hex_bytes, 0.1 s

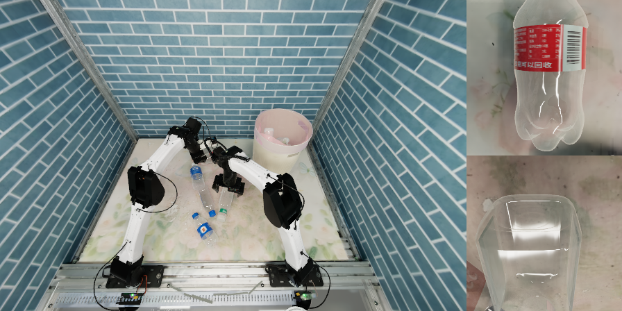R -18 715 366, -8 99 -12, 98 5 -21, 94. L -170 696 586, 17 92 34, 41 25 -88, 89. Camera 797, 1 77 64, 100 -1 0

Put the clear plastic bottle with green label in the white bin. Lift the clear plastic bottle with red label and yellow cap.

8018028618008008000007FC80685B80080080011E
